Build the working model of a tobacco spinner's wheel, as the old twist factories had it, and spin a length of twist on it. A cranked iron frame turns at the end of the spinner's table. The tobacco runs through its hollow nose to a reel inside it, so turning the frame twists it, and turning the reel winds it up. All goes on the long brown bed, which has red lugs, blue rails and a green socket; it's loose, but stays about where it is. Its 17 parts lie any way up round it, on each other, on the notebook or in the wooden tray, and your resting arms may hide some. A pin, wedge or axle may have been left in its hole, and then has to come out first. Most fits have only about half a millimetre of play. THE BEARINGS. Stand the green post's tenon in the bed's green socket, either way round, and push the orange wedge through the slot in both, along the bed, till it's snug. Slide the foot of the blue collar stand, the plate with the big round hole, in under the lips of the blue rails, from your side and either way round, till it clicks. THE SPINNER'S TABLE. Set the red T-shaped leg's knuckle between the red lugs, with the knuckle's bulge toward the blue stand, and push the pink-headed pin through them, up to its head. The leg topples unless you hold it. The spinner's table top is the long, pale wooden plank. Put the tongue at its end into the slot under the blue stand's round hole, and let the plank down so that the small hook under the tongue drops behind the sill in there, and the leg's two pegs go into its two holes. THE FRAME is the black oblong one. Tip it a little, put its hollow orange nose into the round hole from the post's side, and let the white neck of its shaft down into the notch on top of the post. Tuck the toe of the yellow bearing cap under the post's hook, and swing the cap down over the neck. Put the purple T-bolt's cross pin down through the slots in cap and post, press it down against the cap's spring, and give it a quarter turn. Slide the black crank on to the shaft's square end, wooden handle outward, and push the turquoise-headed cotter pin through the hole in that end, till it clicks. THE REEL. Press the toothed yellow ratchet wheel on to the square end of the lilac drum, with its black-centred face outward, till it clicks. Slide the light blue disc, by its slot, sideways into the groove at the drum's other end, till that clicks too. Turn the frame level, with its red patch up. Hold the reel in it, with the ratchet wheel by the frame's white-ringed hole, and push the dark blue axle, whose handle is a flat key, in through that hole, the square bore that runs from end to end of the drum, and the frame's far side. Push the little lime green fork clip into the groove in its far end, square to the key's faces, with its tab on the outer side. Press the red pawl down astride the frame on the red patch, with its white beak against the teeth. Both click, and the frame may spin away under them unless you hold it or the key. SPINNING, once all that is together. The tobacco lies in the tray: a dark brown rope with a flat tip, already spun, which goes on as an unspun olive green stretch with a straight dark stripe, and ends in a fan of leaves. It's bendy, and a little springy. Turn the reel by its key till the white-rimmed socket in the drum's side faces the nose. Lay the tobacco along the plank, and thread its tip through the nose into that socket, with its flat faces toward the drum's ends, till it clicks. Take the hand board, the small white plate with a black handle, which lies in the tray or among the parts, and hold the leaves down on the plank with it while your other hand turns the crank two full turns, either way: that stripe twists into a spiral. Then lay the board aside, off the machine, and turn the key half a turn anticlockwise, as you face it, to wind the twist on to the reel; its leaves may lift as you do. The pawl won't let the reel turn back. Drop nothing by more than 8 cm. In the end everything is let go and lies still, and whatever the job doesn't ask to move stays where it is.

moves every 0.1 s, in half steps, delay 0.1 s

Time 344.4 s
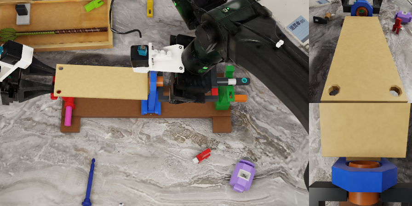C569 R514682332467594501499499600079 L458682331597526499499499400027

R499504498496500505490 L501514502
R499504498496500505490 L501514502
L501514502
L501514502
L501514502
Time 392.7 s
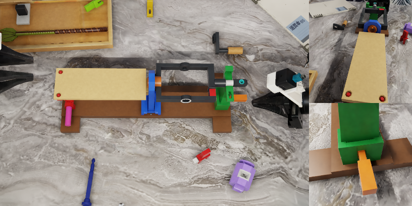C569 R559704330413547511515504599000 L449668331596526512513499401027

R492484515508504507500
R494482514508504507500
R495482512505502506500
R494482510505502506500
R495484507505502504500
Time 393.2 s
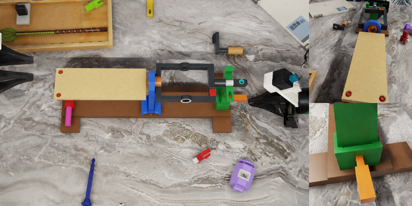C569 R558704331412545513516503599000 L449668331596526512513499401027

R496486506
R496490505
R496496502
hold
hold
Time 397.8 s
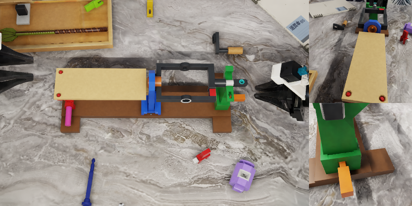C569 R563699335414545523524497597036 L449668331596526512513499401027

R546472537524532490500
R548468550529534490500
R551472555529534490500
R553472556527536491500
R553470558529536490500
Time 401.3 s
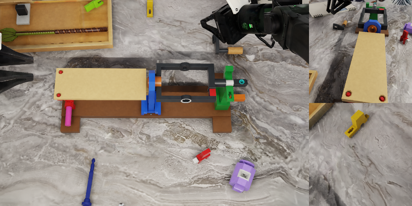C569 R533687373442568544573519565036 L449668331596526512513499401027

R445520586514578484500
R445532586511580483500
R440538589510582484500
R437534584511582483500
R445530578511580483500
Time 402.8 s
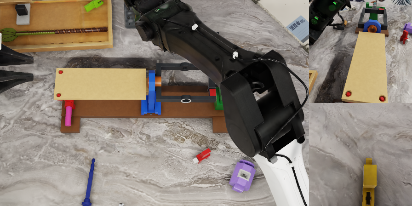C569 R503698388498573568600500503036 L449668331596526512513499401027

R496490509
R494490505
R495494503
R496498500
R496502497
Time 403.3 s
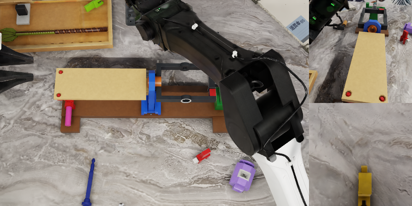C569 R503698389499571571600500501036 L449668331596526512513499401027

R498502496
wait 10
R500514509
R500524518
R501532524
R502532530
R503518528
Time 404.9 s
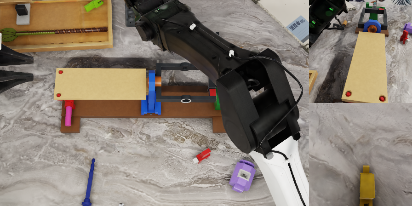C569 R503702390499572570600500502036 L449668331596526512513499401027

R500506527
R497500524
R495502525504500503500
R496508522
R498510523
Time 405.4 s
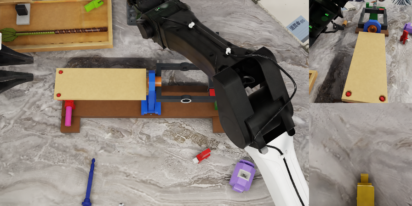C569 R503705394499572570600500502036 L449668331596526512513499401027

R502508517
R502504513
R502500508
R499498507
R499498507
R499498507
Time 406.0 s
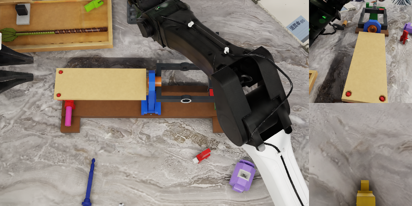C569 R503706396499571570600501501036 L449668331596526512513499401027

R501500506
R502502504
R503504501
R502504499
hold
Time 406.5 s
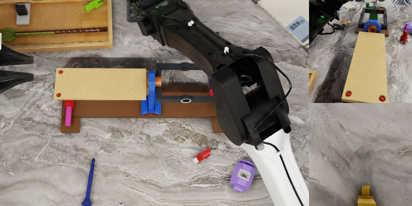C569 R503706396499571570600501501036 L449668331596526512513499401027

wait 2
R503500501
R506500504499502498500
R506500504
R505500502
R504500500
hold
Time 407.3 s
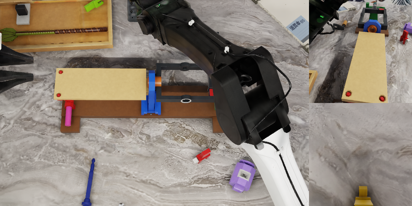C569 R504706397499572570600500501036 L449668331596526512513499401027

hold
R503498501502500499464
R503498501502500499464
R503498501502500499484
R503498501500502500488
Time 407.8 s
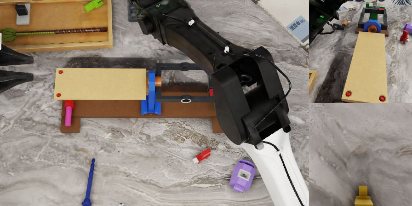C569 R504706397499572570600500501013 L449668331596526512513499401027

R503498501500502500488
R502498499500502500488
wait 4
R501464497
R503430496
R516408469494500501490
R527390448492500502490
R538390429488500504490
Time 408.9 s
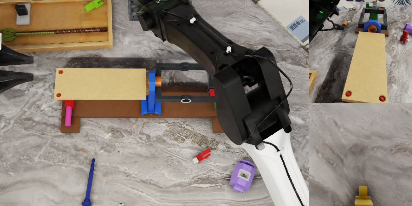C569 R506703394501574567600497501013 L449668331596526512513499401027

R540394425489498505490
R538414424488498506490
R524448442489498505490
R524458441487498505490
R524458434485496506490
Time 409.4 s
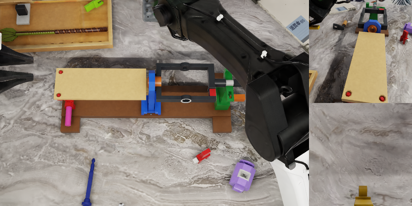C569 R514689382503579561600497500014 L449668331596526512513499401027

R533448420483496506490
R524444441490498507490
R524436441491498509490
R525444435488498508490
R536450416482496505490
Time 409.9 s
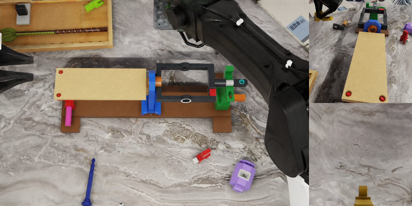C569 R520682371503584555600497501014 L449668331596526512513499401027

R525456435487498505490
R524452434488498506490
R528454427485498506490
R537454414482496505490
R528458432487498505490
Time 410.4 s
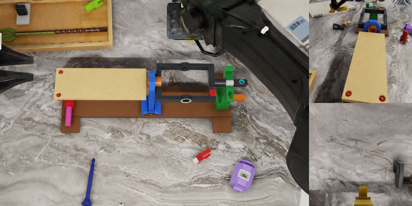C569 R525676361503588548600496501014 L449668331596526512513499401027

R529460429487498505490
R530466424485498506490
R539468410479496504490
R545470403479498506490
R544474401479498506490
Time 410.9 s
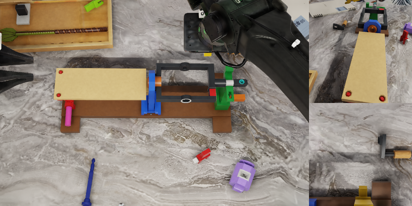C569 R533670348503591540600497501014 L449668331596526512513499401027

R542486398478498505490
R526492424482498505490
R523500432482498505490
R523506439485498506490
R524508438485498506490
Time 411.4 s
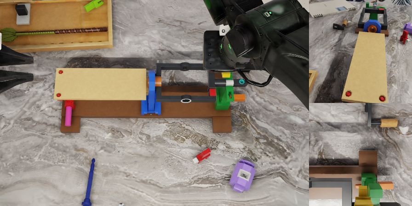C569 R540669337503595532600497500014 L449668331596526512513499401027

R520502443488498506490
R512496453490498507490
R506500468494496505490
R502506481494496505490
R498508487496496505490
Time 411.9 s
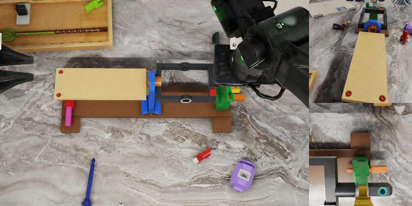C569 R543671331503596527600498499014 L449668331596526512513499401027

R497510495498496505490
R495514496498496505490
R496516497498496505490
R494510496498496505490
R493506495497496504490
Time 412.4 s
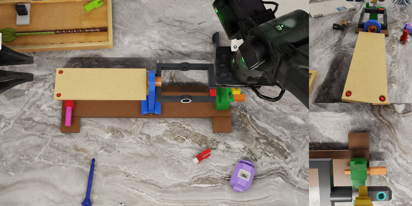C569 R544673331502596527600498499014 L449668331596526512513499401027

R494504492497494504490
R493504490496494505490
R493504490496496505490
R495504489496496505490
R495504491
